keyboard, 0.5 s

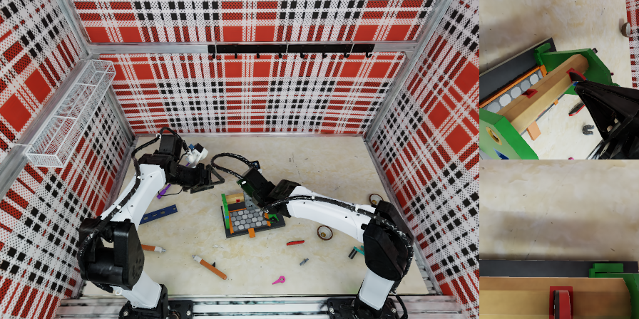R 57 745 455, -12 79 60, 97 -1 22, 0. L -80 676 458, 76 62 19, 64 -75 -17, 53. Camera 886, 0 77 64, 100 0 0

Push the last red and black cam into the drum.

R> d5 r12 s10 i1 e1
